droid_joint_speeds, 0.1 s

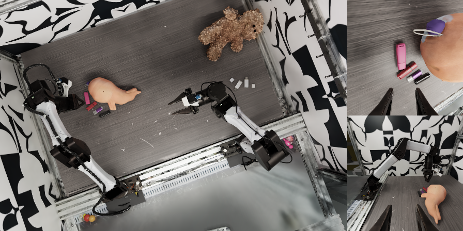R joints 18 79 39 41 -72 2, 253 -52 268, 0 100 0, 100 0 -1, 34. L joints 14 139 127 -87 22 25, 435 340 72, -8 -40 -91, -14 -90 41, 33. Camera 172 -28 1389, 5 -1 -100, -34 -94 0

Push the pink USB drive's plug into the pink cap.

[0.00, 0.00, 0.00, 0.00, 0.00, 0.00, 0.62, 0.07, -0.45, -0.29, -0.16, 0.00, 0.08, 0.62]
